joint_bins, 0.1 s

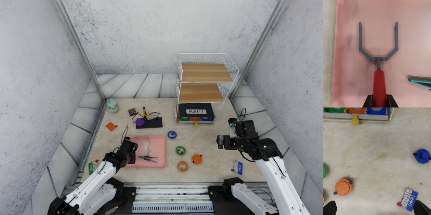R joints 10 50 65 -73 6 8, 202 -287 238, 55 0 -84, 0 -100 0, 93. L joints -25 49 27 -44 -13 -24, 192 259 59, 45 3 -89, 4 -100 -2, 14. Camera -135 56 890, 66 0 -75, -1 -100 0

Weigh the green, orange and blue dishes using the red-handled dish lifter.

128 128 128 128 128 128 255 127 129 127 130 127 128 0
